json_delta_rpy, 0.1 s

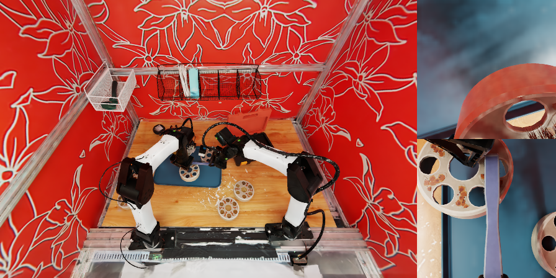R 299 25 133, 11 57 -81, 98 -18 1, 12. L 305 165 99, 0 0 -100, -50 -86 0, 41. Camera -143 45 865, 64 -2 -77, -5 -100 -2

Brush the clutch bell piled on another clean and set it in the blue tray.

{"right": {"position": {"x": 0.5, "y": -1.9, "z": -3.4}, "rotation": {"roll": -0.7, "pitch": 0.2, "yaw": -0.2}, "grip": 0.00}, "left": {"rotation": {"roll": -0.2, "pitch": -0.1, "yaw": -0.2}, "grip": 0.23}}
